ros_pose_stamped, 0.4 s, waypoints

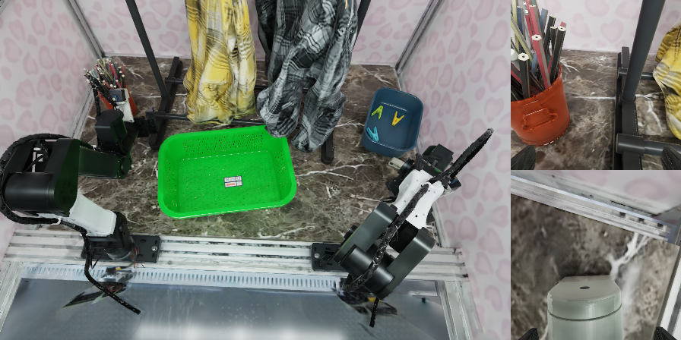R 133 -463 78, 8 -33 -94, -96 -29 2, 89. L 386 323 121, 95 7 -30, 8 -100 3, 94. Camera -188 -47 857, 47 0 -88, 4 -100 2
right_pose: {position: {x: 0.1329, y: -0.4625, z: 0.0777}, orientation: {x: 0.792, y: -0.586, z: 0.133, w: 0.112}}
right_gripper: {position: 0.0891}
left_pose: {position: {x: 0.3862, y: 0.3232, z: 0.1213}, orientation: {x: -0.806, y: -0.042, z: -0.590, w: 0.014}}
left_gripper: {position: 0.0942}

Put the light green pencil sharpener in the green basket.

right_pose: {position: {x: 0.1390, y: -0.4652, z: 0.0541}, orientation: {x: 0.798, y: -0.579, z: 0.135, w: 0.097}}
right_gripper: {position: 0.0889}
